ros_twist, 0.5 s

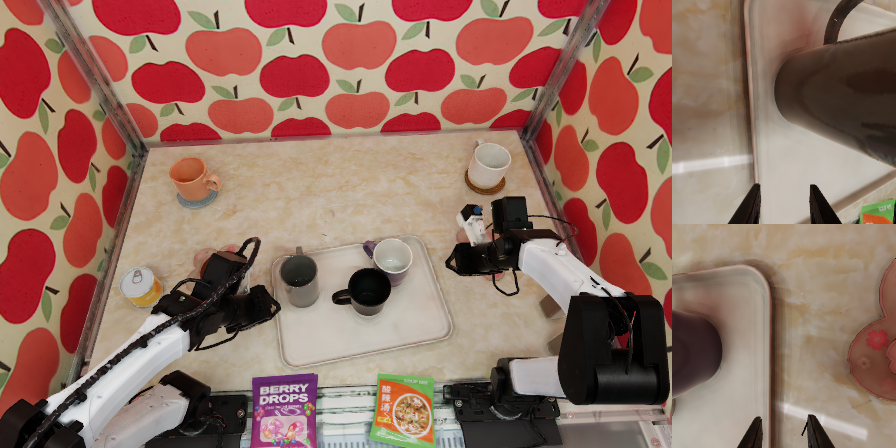R 278 -249 70, 33 37 -87, 15 -93 -34, 28. L 188 155 78, 31 -45 -84, 12 -85 51, 30. Camera -135 20 890, 54 -1 -84, -4 -100 -2

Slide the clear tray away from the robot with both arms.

right_twist: {linear: {x: 0.001, y: 0.004, z: -0.015}, angular: {x: 0.00, y: 0.01, z: 0.00}}
right_gripper: {position: 0.030}
left_twist: {linear: {x: -0.003, y: -0.008, z: -0.021}, angular: {x: 0.00, y: 0.00, z: 0.00}}
left_gripper: {position: 0.030}
